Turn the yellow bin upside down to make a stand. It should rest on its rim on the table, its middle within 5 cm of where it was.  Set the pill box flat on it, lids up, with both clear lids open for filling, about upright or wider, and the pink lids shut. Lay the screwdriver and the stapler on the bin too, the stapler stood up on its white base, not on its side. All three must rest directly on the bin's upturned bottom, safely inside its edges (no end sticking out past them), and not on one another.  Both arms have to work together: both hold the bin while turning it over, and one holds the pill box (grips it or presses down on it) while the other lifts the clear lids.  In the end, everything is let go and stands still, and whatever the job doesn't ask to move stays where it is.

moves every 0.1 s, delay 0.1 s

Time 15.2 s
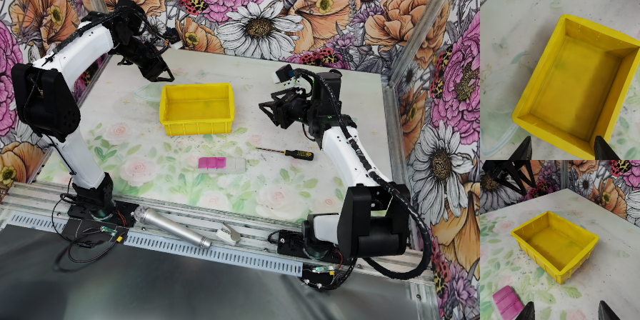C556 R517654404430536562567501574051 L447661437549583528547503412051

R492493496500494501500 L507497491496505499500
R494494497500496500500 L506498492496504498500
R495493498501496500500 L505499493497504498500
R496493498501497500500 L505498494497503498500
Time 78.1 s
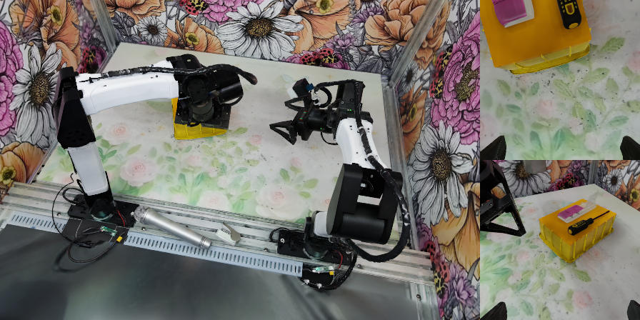C556 R527660396418536546549501587095 L477669396498592540599506491094

L517495467499507497500
L514495473499505497500
L512497473499504497500
L511498471499504497500
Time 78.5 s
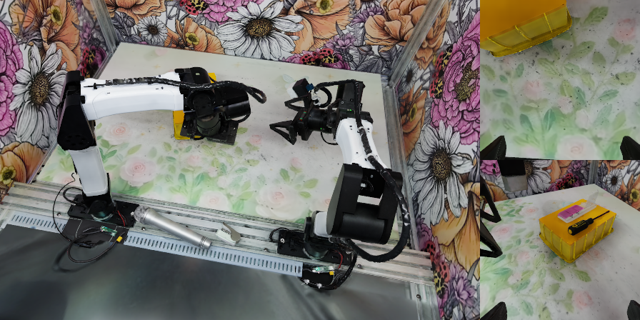C556 R527660396418536546549501587095 L481671386501593536598506483094

L511499466499505497500
L509499471499505497500
L506502472499504498500
L506503470499504498500
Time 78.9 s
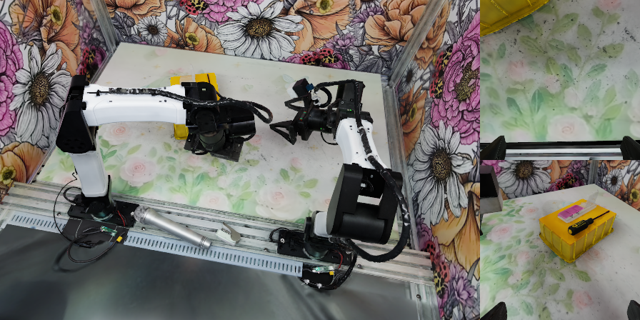C556 R527660396418536546549501587095 L485673374504595532597504476094

L508505466499505498500
L507503471500504497500
L507503472499503496500
L508504471499503496500
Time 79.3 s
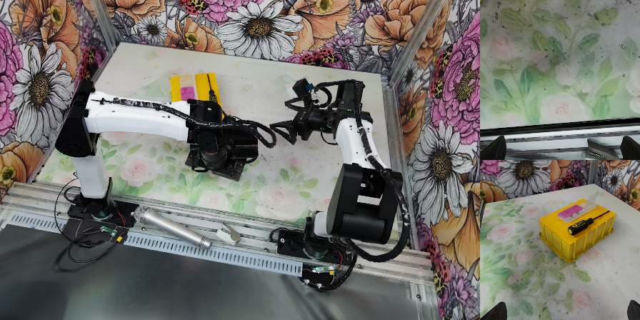C556 R527660396418536546549501587095 L487677362503596528595506470094

L509505466499504495500
L509504471499503495500
L508504471499503495500
L510504470499503495500
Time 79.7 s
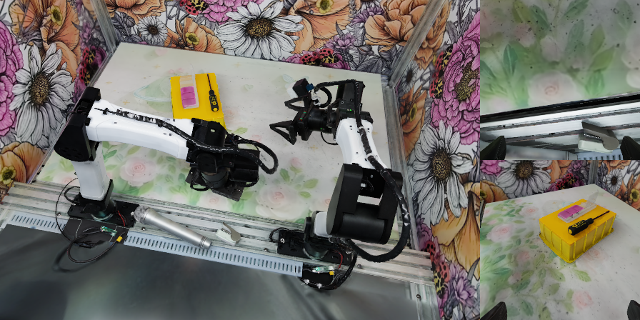C556 R527660396418536546549501587095 L488681351504597525593505465094

L510506465498504496500
L509504471499503496500
L509503472498503495500
L509501474498502494500
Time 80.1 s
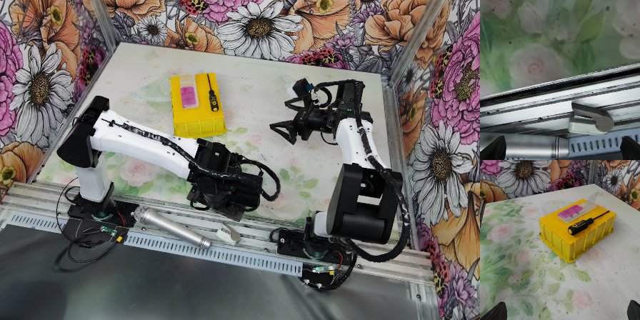C556 R527660396418536546549501587095 L489686340504597522592506460094

L510500474498502494500
L509501476499503495500
L509499482499502495500
L510496487499501495500
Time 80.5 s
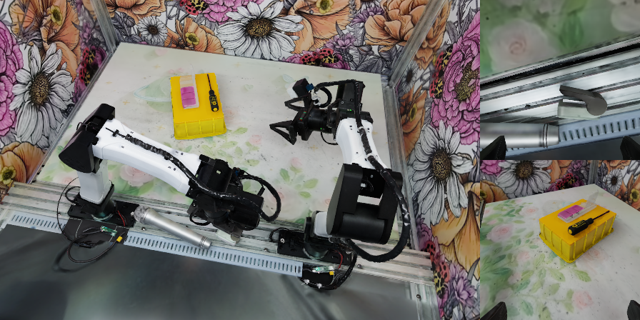C556 R527660396418536546549501587095 L489689331504598520590505457094

L510493489499501494500
L511492490500501494500
L511491490500501493500
L512490491500501493500
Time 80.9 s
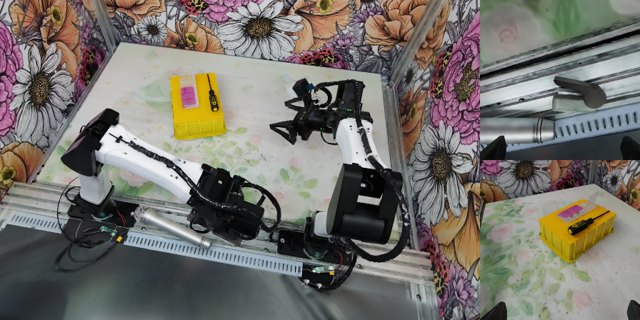C556 R527660396418536546549501587095 L489691328503598519590505456094

L512490491499501493500
L512490491499501494500
L512489493499501494500
L512488496500501493500
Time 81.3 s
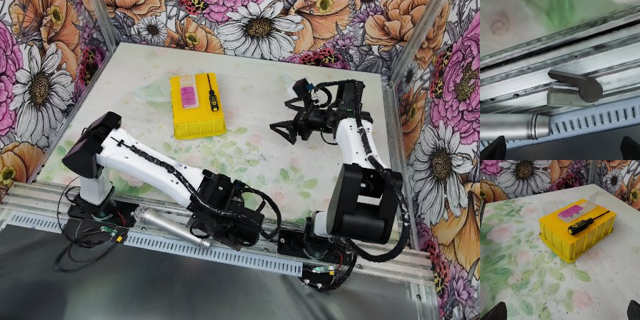C556 R527660396418536546549501587095 L490692325504598518590505456094

L510487498500501493500
L510487499500501493500
L510487499500501494500
L509487500500501494500
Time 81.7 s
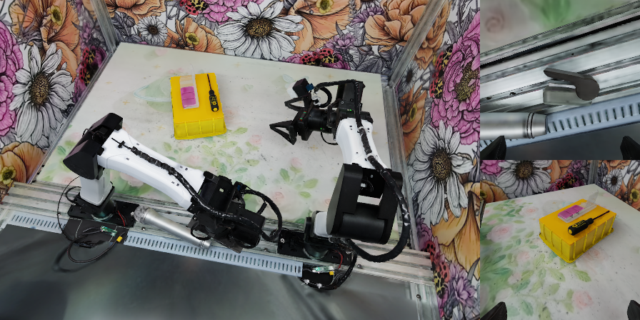C556 R527660396418536546549501587095 L490693324504598518589504456094

L509487500500501494500
L507489501501501495500
L505490501501501496500
L503491502501501497500
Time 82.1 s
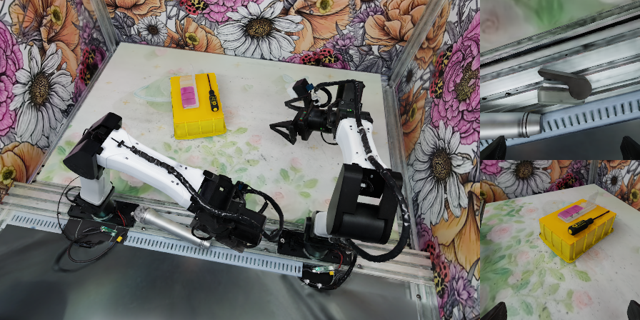C556 R527660396418536546549501587095 L492692324506598517590502455094

L502493502
L500495502
L500498501
hold
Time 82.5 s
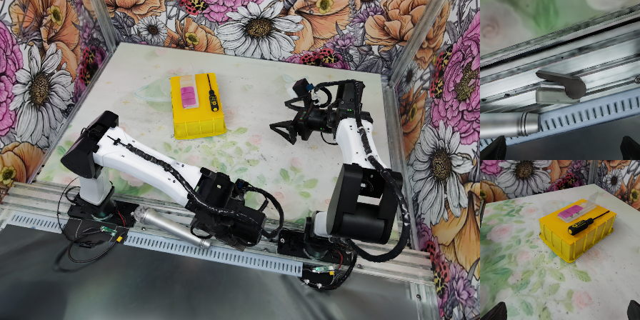C556 R527660396418536546549501587095 L493689324509598518589500455094

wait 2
L499504501496500502493
L500507502493500504493
L500512502486500508495
L501516503481500511500
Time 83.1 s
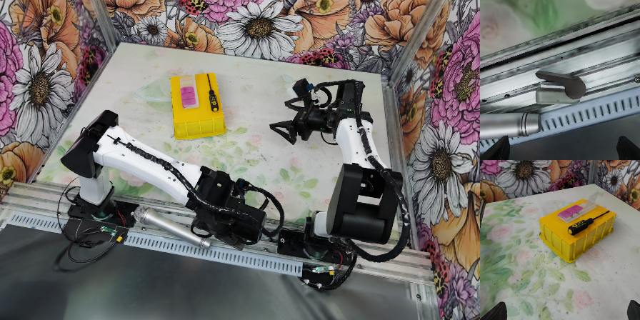C556 R527660396418536546549501587095 L493689324509598517589500454088

L501521501476500513500
L500525497474502515500
L498531494473503516500
L497533493473503516500
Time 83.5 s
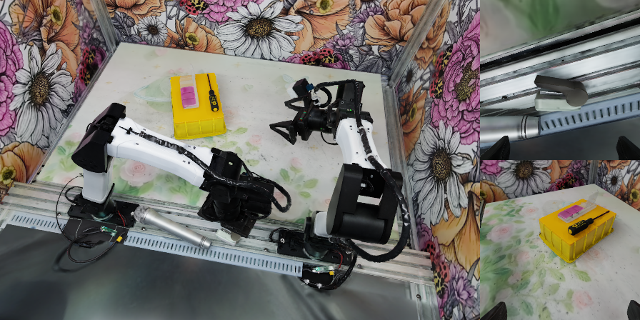C556 R527660396418536546549501587095 L495693329500600497590498456087

L495535492478503514500
L495537491483502510500
L495534489488502507500
L495532491491501505500
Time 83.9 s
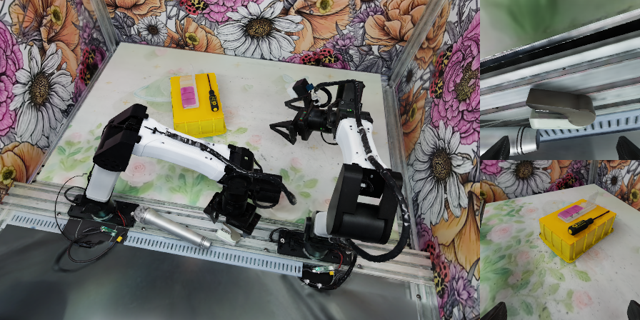C556 R527660396418536546549501587095 L495701330491598481589499455087

L494529492494500505500
L494527494495500505500
L494526495496499505500
L494525495496499505500
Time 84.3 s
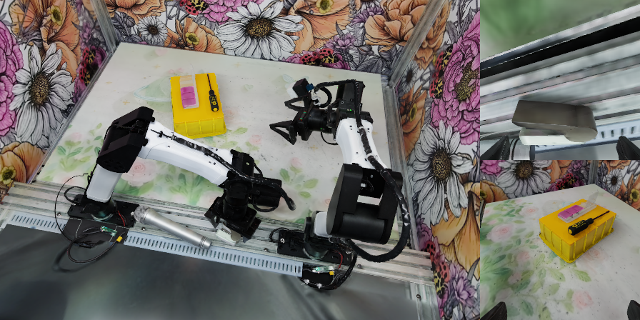C556 R527660396418536546549501587095 L495705328491597478588498453087

L493523495496499506500
L492520495496499506500
L491517496496499506460
L491516496496499506460
